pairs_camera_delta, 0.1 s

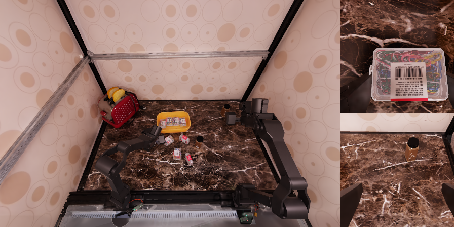R 367 13 758, 2 -16 99, 100 -1 -2, 86. L -134 191 960, -13 15 98, 97 -18 15, 65. Camera 876, -1 -64 -77

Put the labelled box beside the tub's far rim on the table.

R: position x=+0 y=+0 z=+0 rotation rx=+0.1 ry=+0.0 rz=+0.1 | L: position x=+0 y=+1 z=+1 rotation rx=-0.1 ry=+0.0 rz=+0.0 grip=+20
